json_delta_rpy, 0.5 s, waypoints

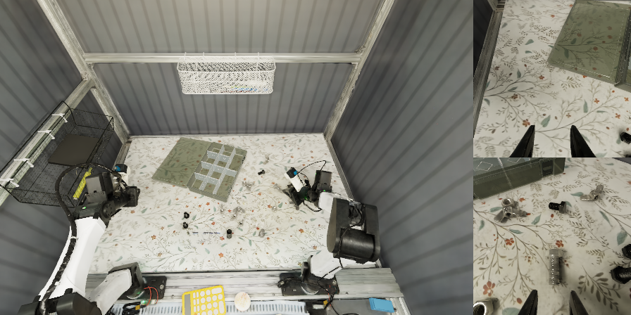R 358 -282 57, 59 51 -62, 66 -75 0, 31. L 294 342 169, 70 0 -72, 0 -100 0, 35. Camera -124 -50 874, 63 -1 -77, -2 -100 -1

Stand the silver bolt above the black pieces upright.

{"right": {"position": {"x": 18.6, "y": 8.7, "z": -33.6}, "rotation": {"roll": 0.0, "pitch": -1.6, "yaw": -0.4}}, "left": {"position": {"x": -0.1, "y": 0.0, "z": -0.2}, "rotation": {"roll": 0.0, "pitch": 0.1, "yaw": 0.0}}}
